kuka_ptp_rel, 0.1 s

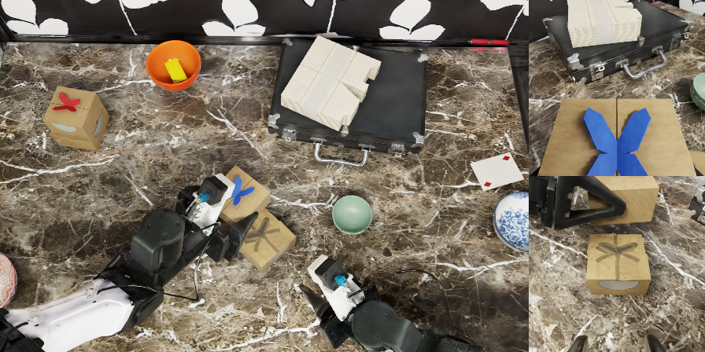R joints 63 52 15 8 17 9, 178 -67 110, 65 60 -48, 68 -73 0, 36. L joints -35 84 25 38 4 3, 312 67 111, 71 -60 -37, -65 -76 0, 78. Camera -1 -3 939, 40 2 -92, 1 -100 -2

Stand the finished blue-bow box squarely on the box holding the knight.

R: GRIP(35.9)
L: PTP_REL {A1 -2.40, A2 -0.31, A3 -0.41, A4 -0.01, A5 -1.36, A6 -0.44}
L: GRIP(74.6)
